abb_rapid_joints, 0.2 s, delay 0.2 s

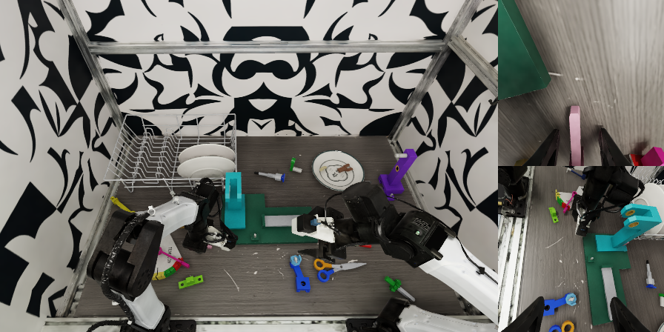R joints 44 58 64 -52 -21 -39, 163 -66 264, 23 70 -68, 97 -8 24, 64. L joints -19 97 54 -46 -1 84, 251 212 16, -1 2 -100, -97 25 1, 37. Camera -125 73 887, 63 -2 -78, -1 -100 1
T_ROB_R: MoveAbsJ [43.8,58.4,63.9,-51.5,-20.9,-39.1], vmax, fine, tool0;
T_ROB_R: g_MoveTo 64.2;
T_ROB_L: MoveAbsJ [-19.2,96.6,53.6,-45.7,-1.1,84.2], vmax, fine, tool0;
T_ROB_L: g_MoveTo 36.9;

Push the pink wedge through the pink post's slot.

T_ROB_R: g_MoveTo 64.0;
T_ROB_L: MoveAbsJ [-19.2,96.6,53.2,-44.8,-1.0,84.2], vmax, fine, tool0;
T_ROB_L: g_MoveTo 35.8;
